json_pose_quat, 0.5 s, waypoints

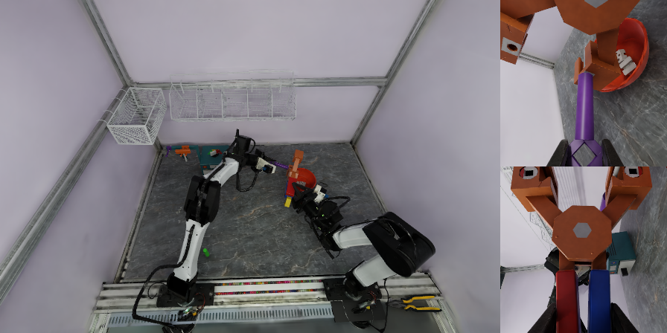R 342 -118 161, 87 50 3, -5 15 -99, 41. L 506 -50 131, 16 -89 -42, -54 28 -80, 27. Camera -106 77 873, 63 -2 -78, -3 -100 0
{"right": {"position": [0.342, -0.118, 0.161], "rotation": [0.647, -0.575, 0.394, -0.309], "gripper": 0.041}, "left": {"position": [0.506, -0.050, 0.131], "rotation": [0.087, 0.280, -0.795, 0.531], "gripper": 0.027}}

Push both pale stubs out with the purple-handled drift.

{"right": {"position": [0.343, -0.120, 0.159], "rotation": [0.643, -0.574, 0.400, -0.312], "gripper": 0.000}, "left": {"position": [0.524, -0.011, 0.136], "rotation": [0.075, 0.282, -0.795, 0.533], "gripper": 0.012}}
